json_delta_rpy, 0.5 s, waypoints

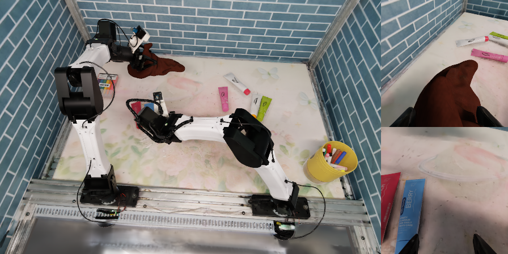R 312 143 78, 79 13 -61, 21 -97 7, 57. L 523 210 191, 41 -80 -43, -89 -47 2, 65. Camera -180 18 830, 51 2 -86, 6 -100 2

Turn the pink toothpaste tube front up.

{"right": {"position": {"x": 55.8, "y": -193.3, "z": 13.4}, "rotation": {"roll": -6.0, "pitch": -0.7, "yaw": -4.4}, "grip": 0.46}, "left": {"position": {"x": 0.0, "y": -0.1, "z": -0.2}, "rotation": {"roll": 0.0, "pitch": 0.0, "yaw": -0.1}, "grip": 0.34}}
